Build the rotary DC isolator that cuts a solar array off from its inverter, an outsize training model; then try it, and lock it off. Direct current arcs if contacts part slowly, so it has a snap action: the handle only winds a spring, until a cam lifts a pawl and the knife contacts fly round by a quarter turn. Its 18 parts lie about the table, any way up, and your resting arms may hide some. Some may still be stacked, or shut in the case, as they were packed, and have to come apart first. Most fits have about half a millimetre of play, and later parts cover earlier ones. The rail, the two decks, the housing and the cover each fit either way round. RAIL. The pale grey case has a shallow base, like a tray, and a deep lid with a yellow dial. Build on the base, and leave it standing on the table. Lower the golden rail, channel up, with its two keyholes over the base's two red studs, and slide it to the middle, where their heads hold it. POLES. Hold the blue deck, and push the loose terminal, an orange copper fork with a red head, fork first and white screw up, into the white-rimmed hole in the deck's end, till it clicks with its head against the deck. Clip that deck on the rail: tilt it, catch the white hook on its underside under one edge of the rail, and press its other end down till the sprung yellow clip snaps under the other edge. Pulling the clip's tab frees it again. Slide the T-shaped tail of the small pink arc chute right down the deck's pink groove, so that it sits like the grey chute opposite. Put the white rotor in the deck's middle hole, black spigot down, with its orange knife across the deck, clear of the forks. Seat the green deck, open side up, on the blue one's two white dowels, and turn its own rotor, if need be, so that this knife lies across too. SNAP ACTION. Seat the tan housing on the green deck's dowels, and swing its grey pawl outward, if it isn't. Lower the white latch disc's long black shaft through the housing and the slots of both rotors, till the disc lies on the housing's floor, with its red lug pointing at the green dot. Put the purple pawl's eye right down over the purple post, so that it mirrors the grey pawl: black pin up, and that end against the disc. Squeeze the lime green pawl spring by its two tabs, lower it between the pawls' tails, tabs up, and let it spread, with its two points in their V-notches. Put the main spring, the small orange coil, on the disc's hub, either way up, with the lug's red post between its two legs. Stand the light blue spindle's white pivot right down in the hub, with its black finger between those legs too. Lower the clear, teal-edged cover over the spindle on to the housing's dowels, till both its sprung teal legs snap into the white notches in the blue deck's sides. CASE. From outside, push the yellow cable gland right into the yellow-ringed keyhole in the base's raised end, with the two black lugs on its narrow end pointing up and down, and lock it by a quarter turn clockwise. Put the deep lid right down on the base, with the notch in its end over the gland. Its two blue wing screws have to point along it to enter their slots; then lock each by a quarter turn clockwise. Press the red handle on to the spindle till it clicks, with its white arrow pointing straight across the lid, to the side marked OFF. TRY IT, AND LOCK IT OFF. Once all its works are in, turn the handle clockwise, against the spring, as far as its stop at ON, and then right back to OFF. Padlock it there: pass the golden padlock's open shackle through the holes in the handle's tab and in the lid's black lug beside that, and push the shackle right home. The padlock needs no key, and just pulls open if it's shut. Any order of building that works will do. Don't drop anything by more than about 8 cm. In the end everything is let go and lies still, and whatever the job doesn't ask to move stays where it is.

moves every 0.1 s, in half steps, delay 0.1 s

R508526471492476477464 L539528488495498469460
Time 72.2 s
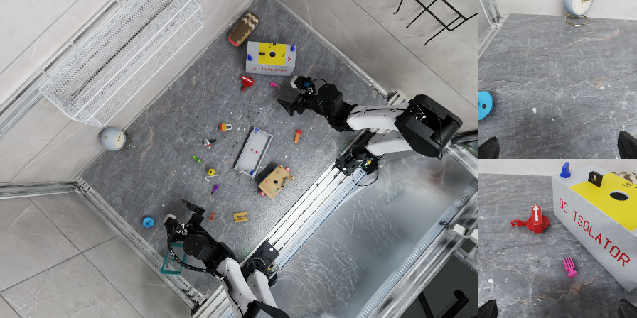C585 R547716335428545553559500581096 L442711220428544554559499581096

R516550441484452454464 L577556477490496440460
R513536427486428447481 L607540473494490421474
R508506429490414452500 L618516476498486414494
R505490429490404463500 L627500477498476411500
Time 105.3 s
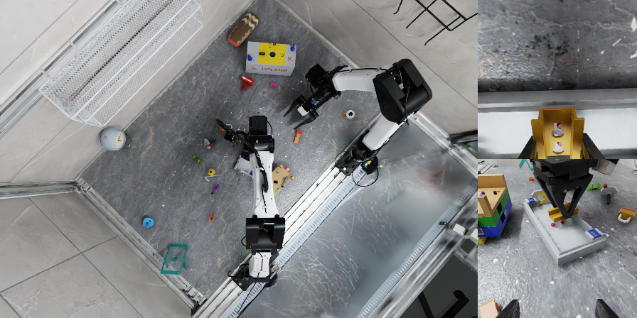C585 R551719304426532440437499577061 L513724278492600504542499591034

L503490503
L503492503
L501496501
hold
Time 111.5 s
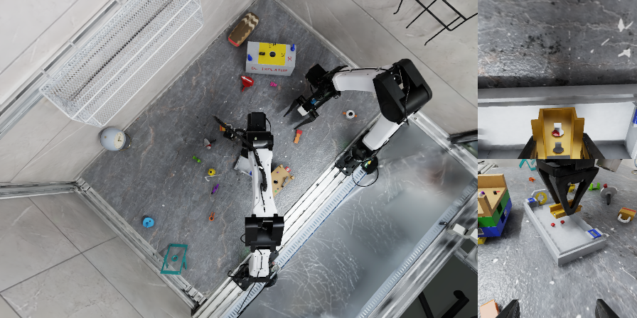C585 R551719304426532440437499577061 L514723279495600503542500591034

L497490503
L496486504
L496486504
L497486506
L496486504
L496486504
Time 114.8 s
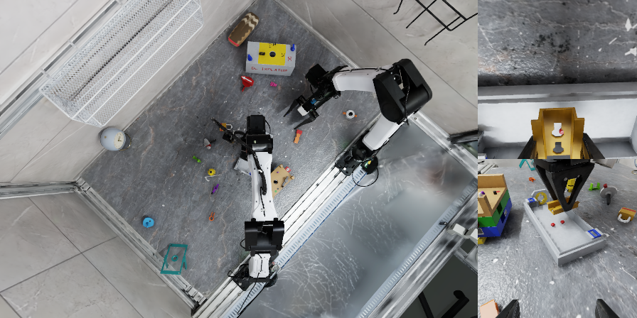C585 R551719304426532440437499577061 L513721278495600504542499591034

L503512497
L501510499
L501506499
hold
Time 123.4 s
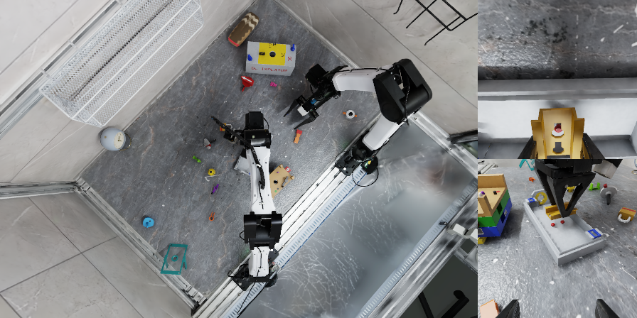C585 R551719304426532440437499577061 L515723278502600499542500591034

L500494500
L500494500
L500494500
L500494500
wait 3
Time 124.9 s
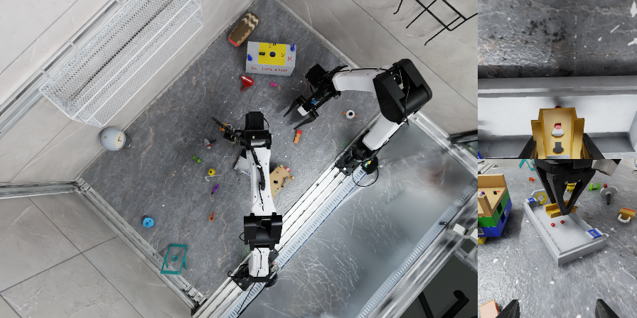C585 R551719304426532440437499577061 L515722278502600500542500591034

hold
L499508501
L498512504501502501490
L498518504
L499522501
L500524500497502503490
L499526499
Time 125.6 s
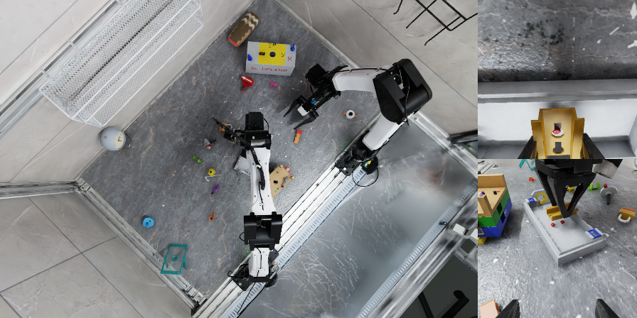C585 R551719304426532440437499577061 L515723279502600501542499591034

L499522499
L499522499
L499518499
L499518499
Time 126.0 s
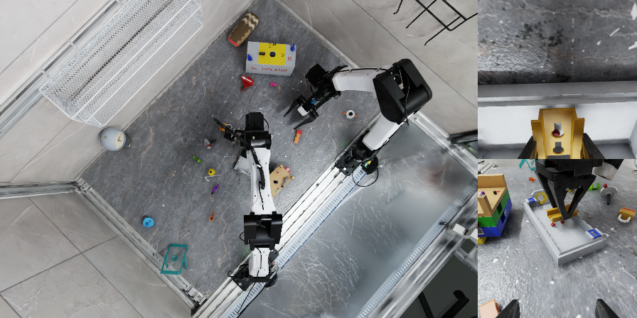C585 R551719304426532440437499577061 L515724279501600501542499591034

L500518497
L500518497
L500518497
L500518497
L499516496
L499514496
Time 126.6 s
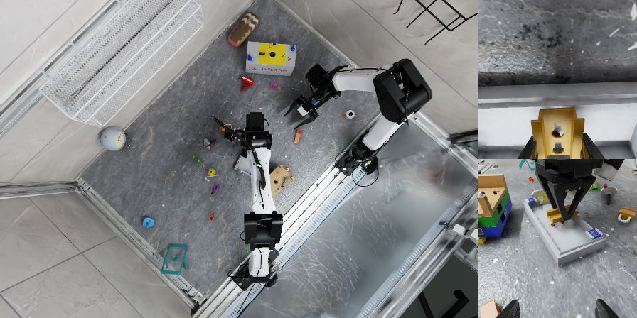C585 R551719304426532440437499577061 L515725279500600501542499591034

L500508497
hold
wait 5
L499502501
L499506501
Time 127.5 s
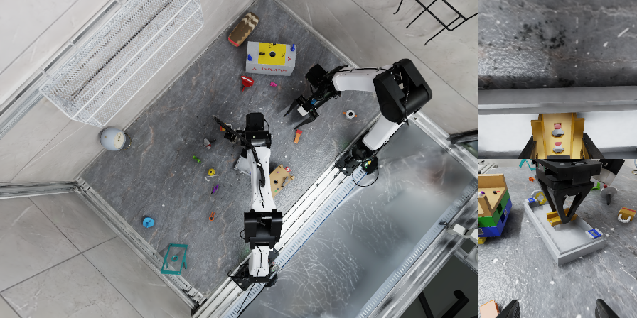C585 R551719304426532440437499577061 L515726279500600499542500591034

L499510501
L499512501
L500514500
L500514500
L500510500
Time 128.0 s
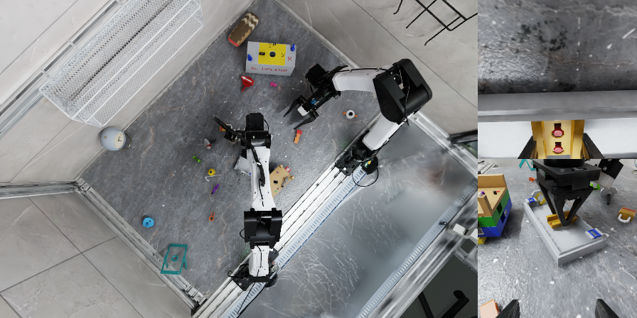C585 R551719304426532440437499577061 L515728279500600499542501591034

L500506500
hold
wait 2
L509502497500500497508
L516502496499502496500
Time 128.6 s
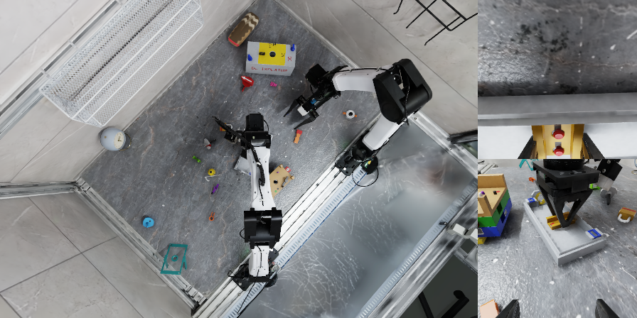C585 R551719304426532440437499577061 L515728278500600499542501591034

L520502495
L524502494497502494500
L526502492
L527502491
L531502490
L533502488497502497500
L530502488
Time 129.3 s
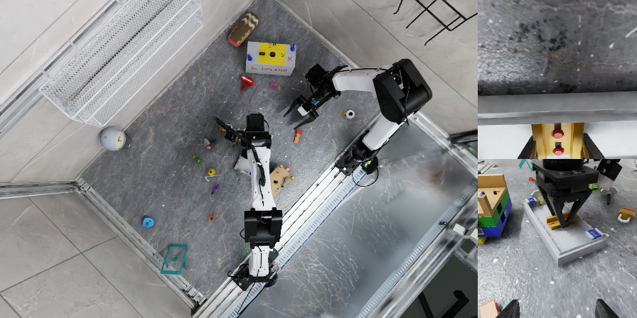C585 R551719304426532440437499577061 L515728278500600500543501590035

L527502488
L527502488497500494500
L527502488497500494500
L523502489
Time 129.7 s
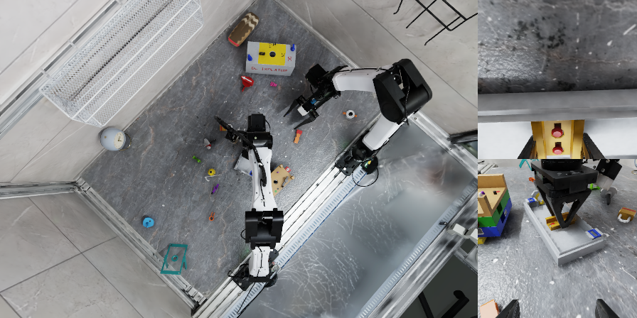C585 R551719304426532440437499577061 L516728278499600500543500590035

L516502491497500497500
L514502492
L510502490499498499500
L506502492
L509502492
L509502492
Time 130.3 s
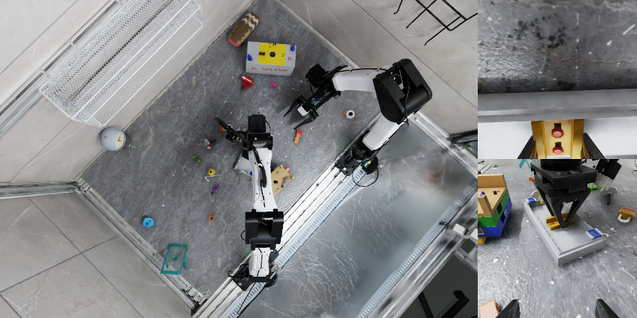C585 R551719304426532440437499577061 L516728278499600501543500590035

L509502492
L509502492
L509502492
L509502492
L509502492
L509502492
L509502492
L509502492
L509502492
L509502492
L509502492
L510502490496500496509
L513504490495500491500
L512504492495500491500
L509504492493500490500
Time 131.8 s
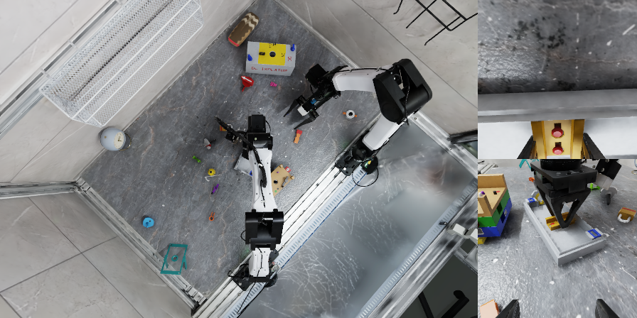C585 R551719304426532440437499577061 L516728278499600501543500590035

L509504492493500490500
L509504492495500491500
L513504493495502491500
L513502493494502494500
L516502493494502494500
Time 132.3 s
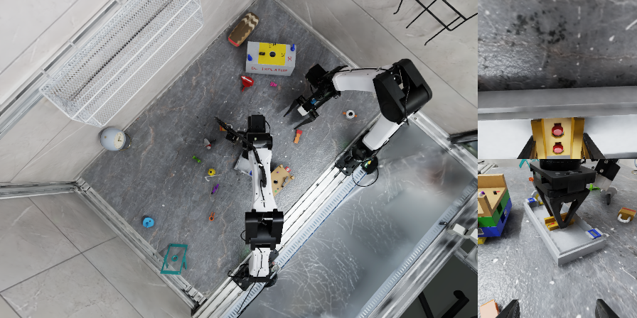C585 R551719304426532440437499577061 L516728278500600500543500590035

L516502493496502493500
L519504493496502493500
L520502492496502493500
L521504491496502493500
L523504489496502493500
L524504488496502493500
L526504487493502493500
L524504485493502493500
L526504487493502493500
L520502489496502496500
L514502492
L510502493497500497500
L506502497499500499500
L500502500500498500500
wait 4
L504502496
L507502496
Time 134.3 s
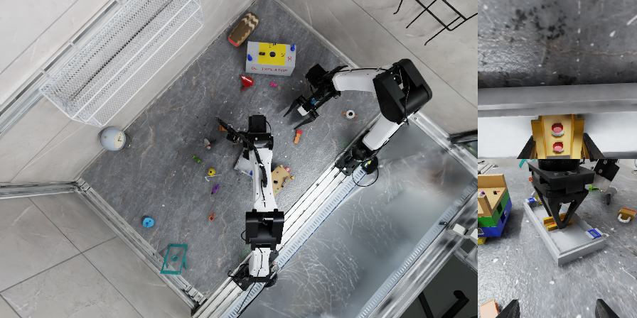C585 R551719304426532440437499577061 L517728278500600500543500590035

L510502496500502500500
L510502496
L511502495
L513502493
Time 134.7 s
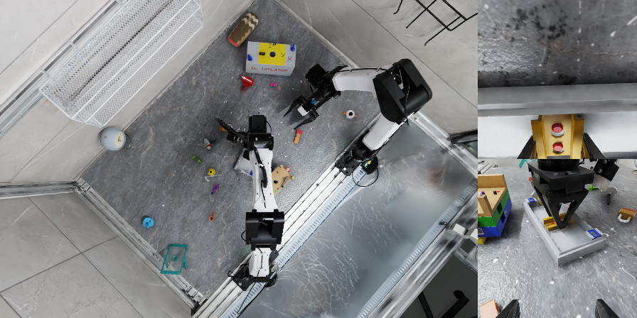C585 R551719304426532440437499577061 L517729278500600500543500590035

L513502493497502500514
L511502495497502500509
L507496499
L493490507
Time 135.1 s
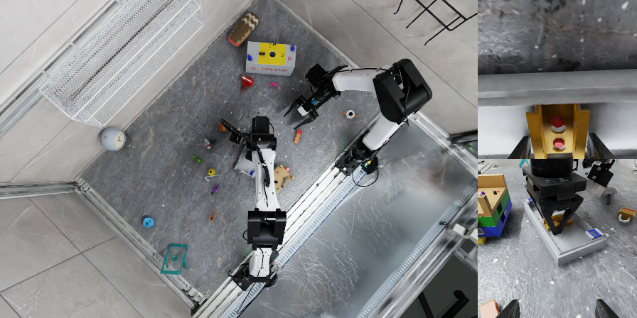C585 R551719304426532440437499577061 L520730276502600498544501590045

L487488507
L487488507
L490488507
L487476501501500501500
L485466495499498501500
L484446501500502500500
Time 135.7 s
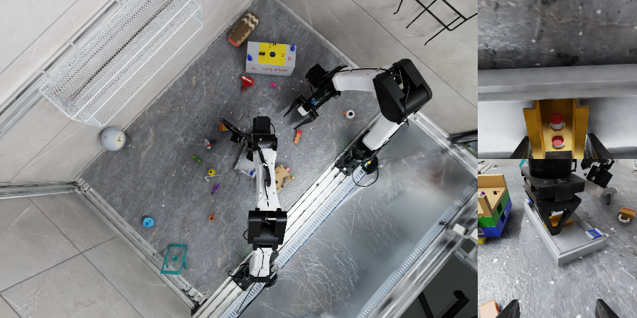C585 R551719304426532440437499577061 L520730276502600497544502590044

L486430508504504499500
L496428501506520500540
L506434489503536500540
L515428466500562500525
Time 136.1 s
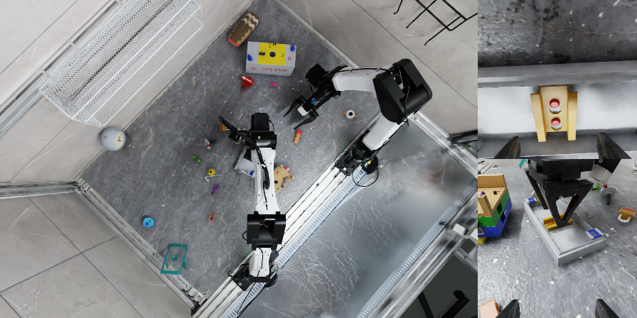C585 R551719304426532440437499577061 L519724277502600497546502589073

L521408458504582499505
L530384453510606499500
L540376443513626499500
L544396436511638500500
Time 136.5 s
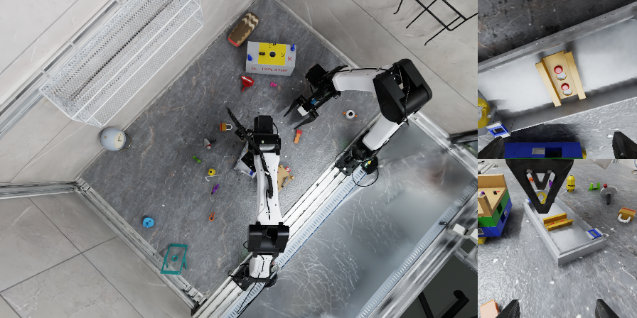C585 R551719304426532440437499577061 L522714271502600497575501566088

L543420435510644502500
L541454433507644504500
L541474436508642503500
L538494439508634503500
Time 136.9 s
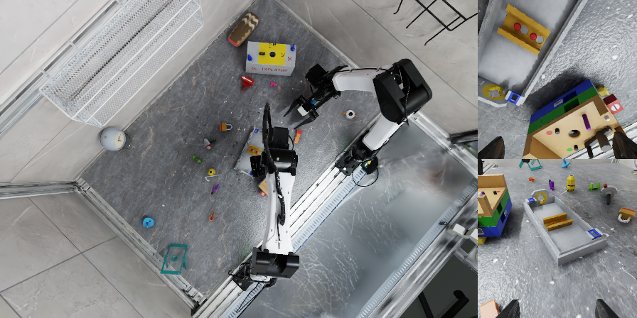C585 R551719304426532440437499577061 L529703260501600497600499506088

L537502449510628502500
L531504463513610499500
L528504471511594497500
L520498484513570496500
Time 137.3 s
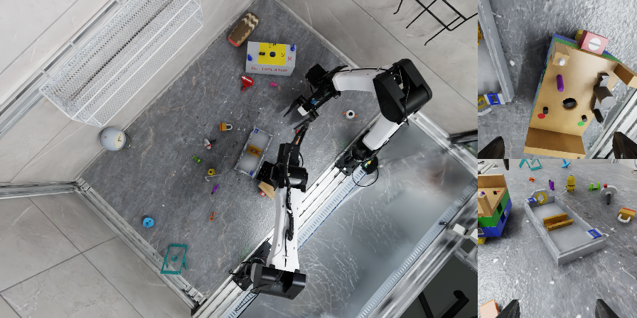C585 R551719304426532440437499577061 L534706248499600494587498450088

L517494492513554496500
L513490502514536498500
L510486507513522499500
L507486510511514497500
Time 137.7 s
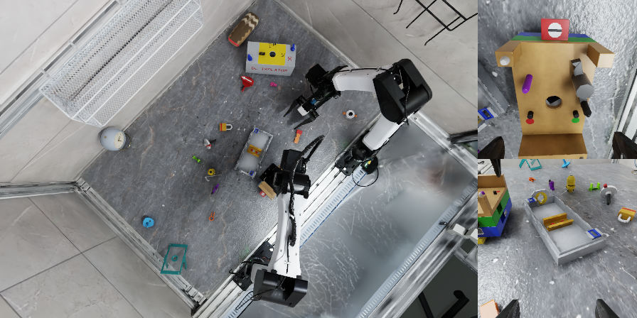C585 R551719304426532440437499577061 L535708245499600495572497431088

L504484510511510497500
L504484510511508497500
L505484509511506497500
L504486507509504497500
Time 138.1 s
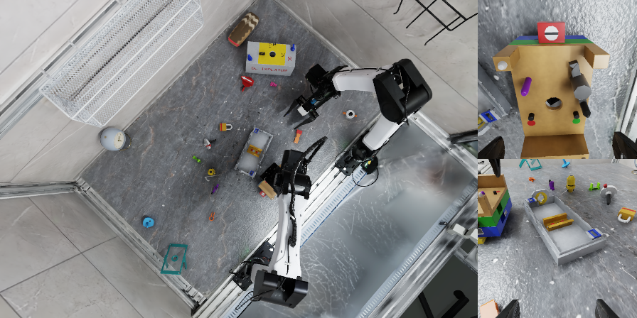C585 R551719304426532440437499577061 L536707245499600496570498429088

L503492503506504497500
hold
hold
hold
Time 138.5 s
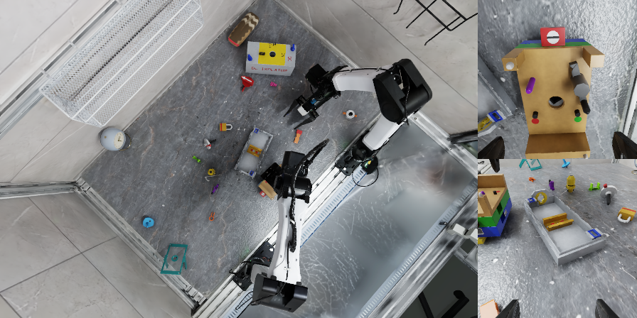C585 R551719304426532440437499577061 L536706246500600500568500427088

hold
hold
L503522506501498499500
L501544510
L501540510
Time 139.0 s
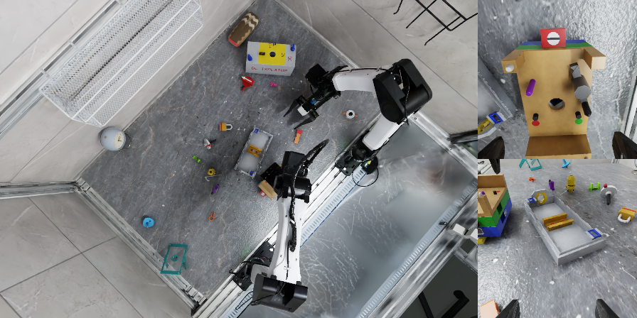C585 R551719304426532440437499577061 L536708246500600500568500427088

L503542511503496497500
L502544514
L503540509
L503538509
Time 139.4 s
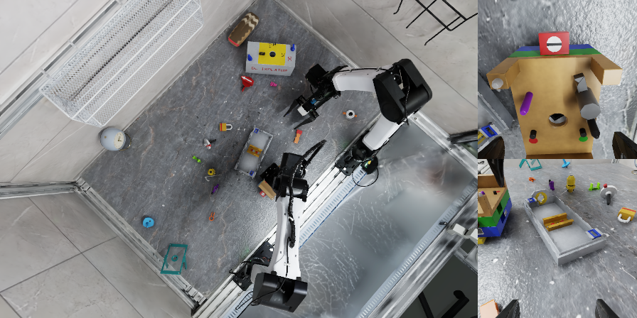C585 R551719304426532440437499577061 L536713246500600502568501427088

L503538509
L501542504496496498500
L500536503493496498500
L500534503493496498500
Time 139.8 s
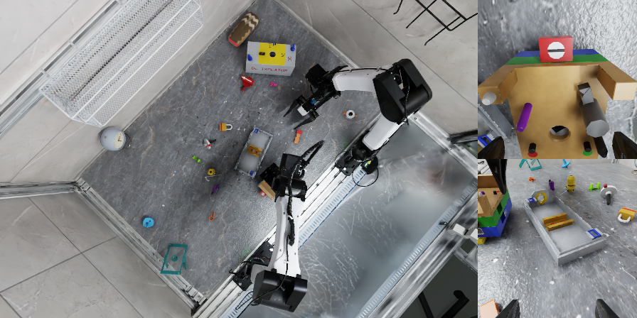C585 R551719304426532440437499577061 L536716247500600503568502427088

L500536500493498498500
L501538499493498498500
L502540496492498500500
L502538496492498500500
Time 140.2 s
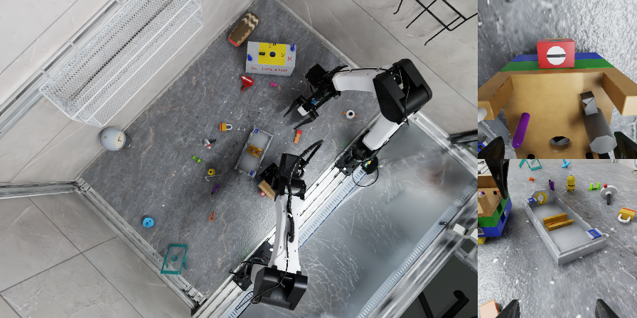C585 R551719304426532440437499577061 L536718247501600503568502427088

L500530497493496498500
L499526499493496498500
L499522499494496500500
L500522497494498500500
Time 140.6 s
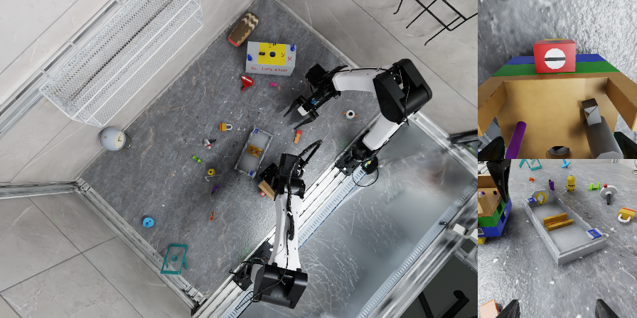C585 R551719304426532440437499577061 L536720247501600503568501427088

L500522497492498500500
L500520497492498500500
L500516497494498500500
L500506500
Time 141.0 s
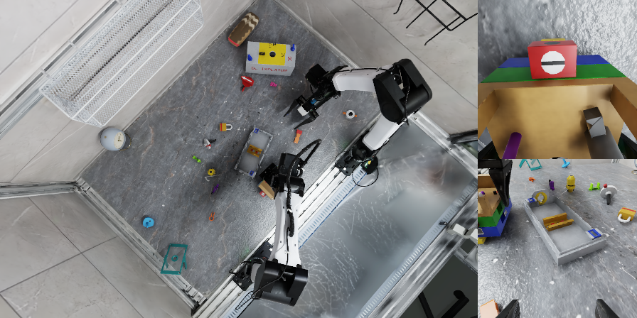C585 R551719304426532440437499577061 L536722247500600500568500427088

hold
L501498501500498500460
L501498501500498500460
L500498500500498500460
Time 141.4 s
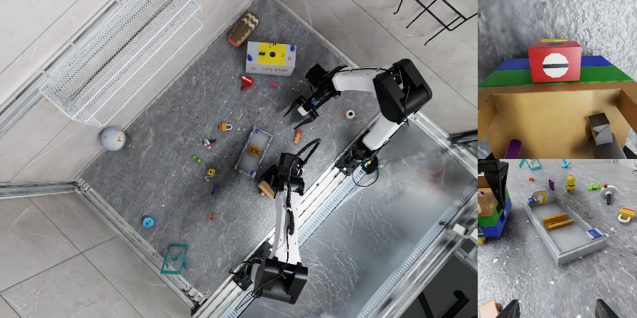C585 R551719304426532440437499577061 L536722247500600500568499427072

L500500500500498500460
L501500501500500500460
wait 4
L500492497
L499484493497500500490
L499474493
L497466491
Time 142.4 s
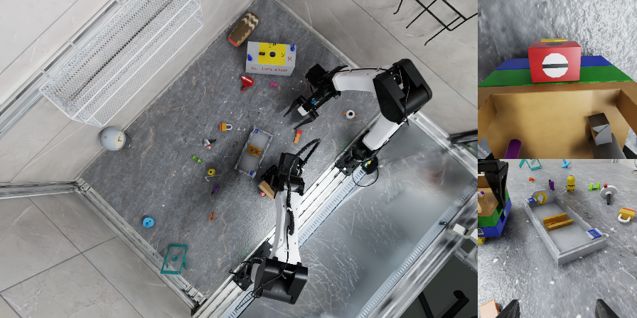C585 R551719304426532440437499577061 L536722246500600499569499428072

L496454493499504499490
L493446493500506500490
L478442477503514500490
L461440459504520502490
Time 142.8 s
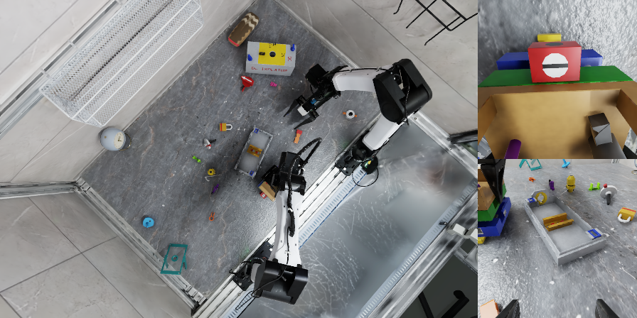C585 R551719304426532440437499577061 L537719246501600496569497427072

L440438433507526499490
L424438414507532499490
L418458407507536502490
L420476413508540503490
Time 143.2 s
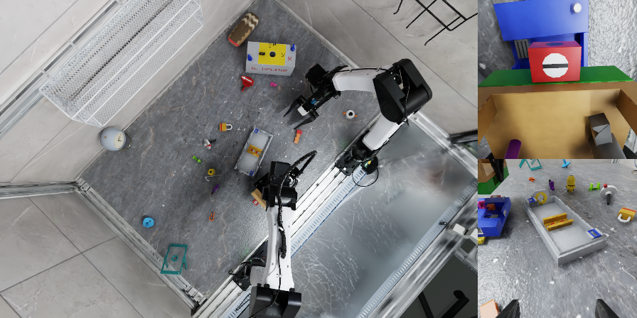C585 R551719304426532440437499577061 L528712237502600499563498422072

L423510413508542503490
L420534413507542504490
L424550420506540503490
L433556432507538504490
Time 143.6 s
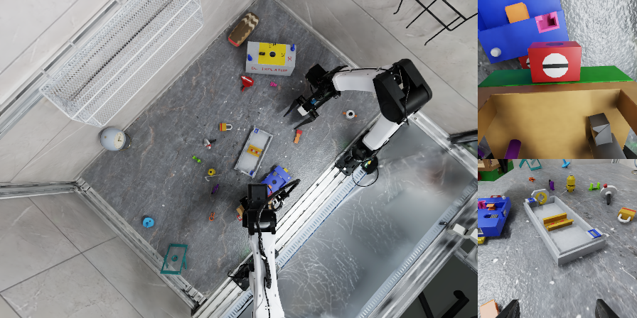C585 R551719304426532440437499577061 L515714221502600498552497415072

L448550450508534503490
L456542462510530505490
L467530482511524503490
L475524494513518505490
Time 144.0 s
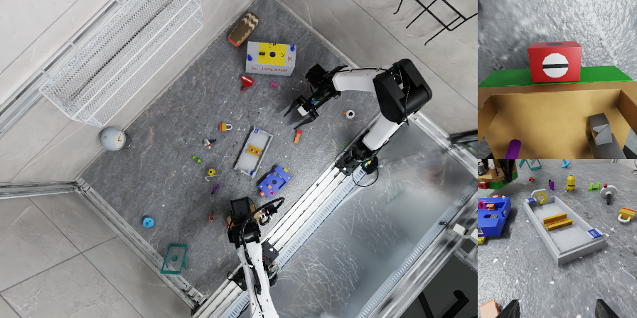C585 R551719304426532440437499577061 L506723211503600497543496410072

L484522501510514505490
L490522501508512503490
L494522497506508503490
L496526493501506501490
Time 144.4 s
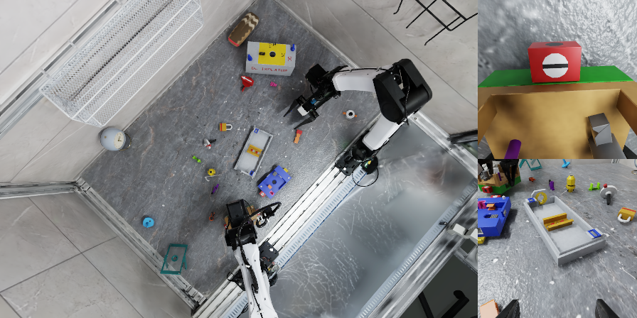C585 R551719304426532440437499577061 L504727210502600499539499408072

L499520493501506501490
L497512494
L497504497
L497502497
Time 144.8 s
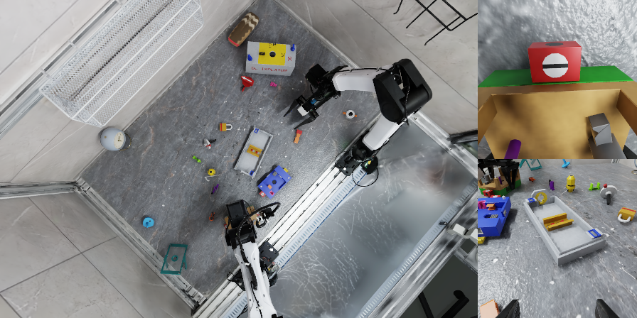C585 R551719304426532440437499577061 L505730209502600499538498408072

L497504497
L497504497
L497504497
L497502497
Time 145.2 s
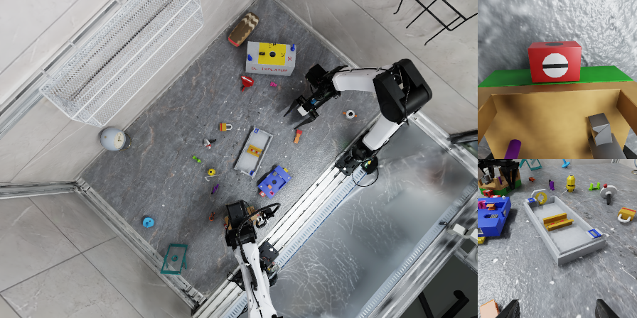C585 R551719304426532440437499577061 L504730209502600500537499407072

hold
hold
hold
hold
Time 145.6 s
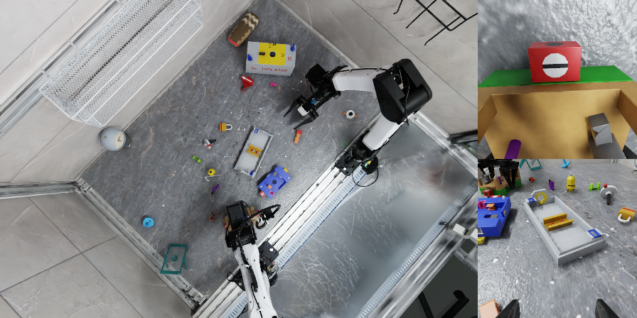C585 R551719304426532440437499577061 L504730209501600500536500407072

hold
L500502500499500501514
L500502500499500501513
L500502500499500501512
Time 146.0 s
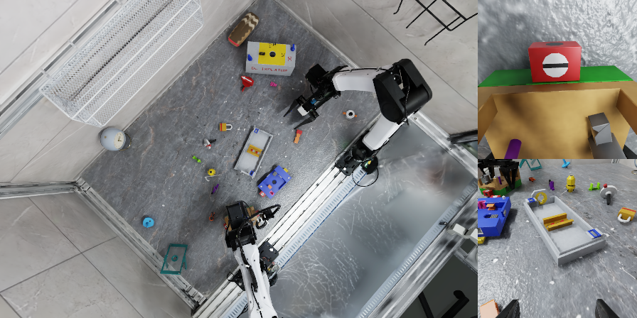C585 R551719304426532440437499577061 L504730209501600501536500407078

hold
hold
L500498497
R507502507481514477500 L500498497
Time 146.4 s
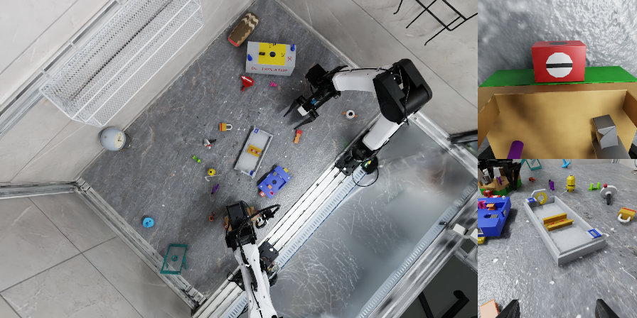C585 R551719304426532440437499577061 L504731209501600501536501407084

R515504516463526455500 L501496499
R523502533442544433500 L505482487494498497500
R530498543431558419500 L508468479490498495500
R533494549420570413500 L505446485494498497500
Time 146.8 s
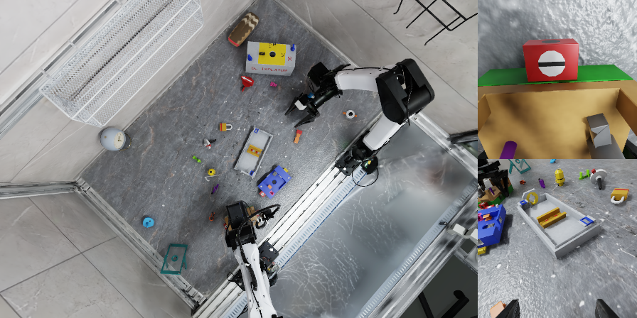C585 R552719307425536444449524583061 L504730208501600499536498407084

R534494550415578410500 L504428493
R537496551409586413500 L504420502503498500500
R537500551407592417500 L504422504503496500500
R537500553407598423500 L512434510500490500500
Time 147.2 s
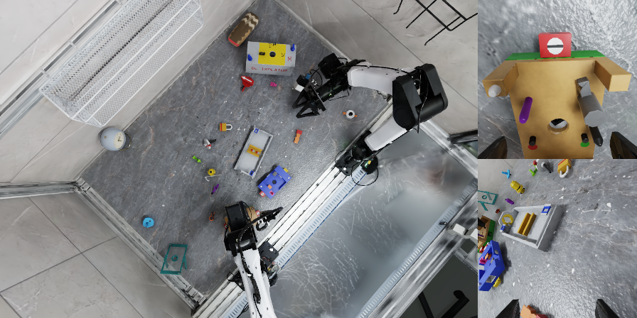C585 R557717315423546456499568573061 L504720209501600500536499407084

R535498555409602430500 L522444518499486501500
R534498559410608437500 L538444543501480501500
R535496560412610442500 L548442562504472502500
R532496560418610451474 L563446589510462499500
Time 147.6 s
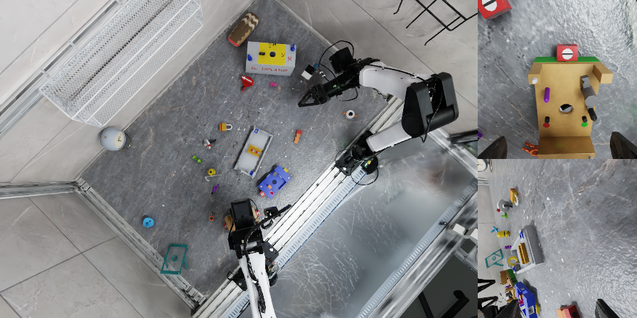C585 R562716322423556470552583523061 L508710215500600501539501408084

R530494560425608458474 L571452607511456497500
R525494553437596469486 L578466614513450496500
R523494550447586476500 L579476615513448493500
R519494543462566483500 L571486601513450493500
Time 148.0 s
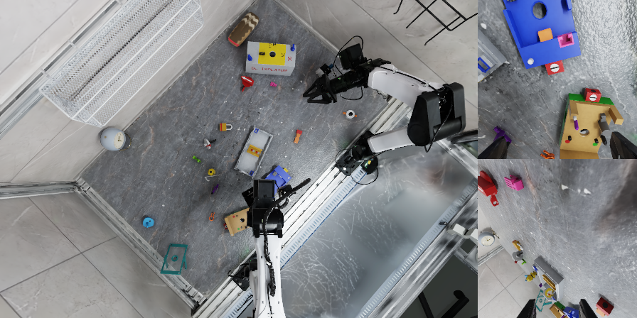C585 R566714328425564484564567463035 L520703231500600505552504415084

R515496536475552488500 L561488594514454495500
R511496529487532493500 L545490576514462495460
R506496524499520496500 L534490562513470496460
R504496521506512497500 L523492550511476495466
